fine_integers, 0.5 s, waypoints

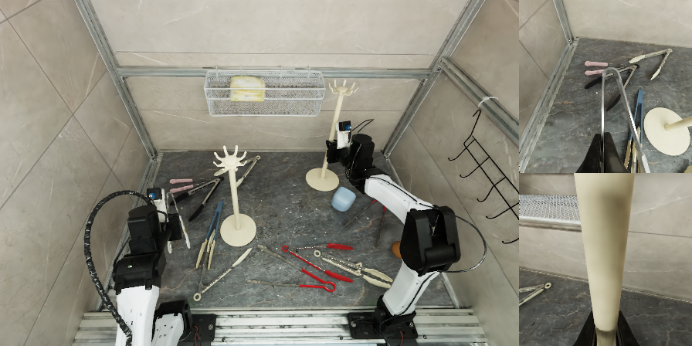R 557 -200 253, 93 23 -28, 23 -97 -1, 18. L 249 341 245, 82 11 -56, 14 -99 0, 3. Camera -115 85 886, 64 -2 -77, -1 -100 1
55706,-19993,25295,-23823,-2772,-17950,1753,24934,34074,24492,-27174,-1899,-14337,331

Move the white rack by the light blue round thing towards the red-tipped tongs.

56291,-19867,27775,-22779,-2716,-19183,0,24948,34069,24474,-27183,-1894,-14329,0
